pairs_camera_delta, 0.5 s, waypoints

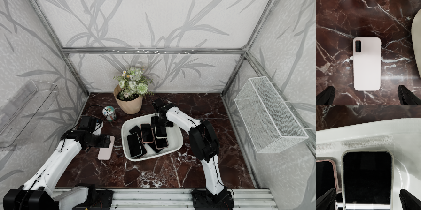R 19 132 909, -12 43 90, 99 0 13, 87. L -322 208 772, -1 33 94, 100 1 0, 87. Camera 847, 0 -62 -78

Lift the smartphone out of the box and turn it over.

R: position x=-1 y=+6 z=+10 rotation rx=+0.5 ry=-0.2 rz=+0.1 grip=+1 | L: position x=+0 y=+0 z=+0 grip=+1
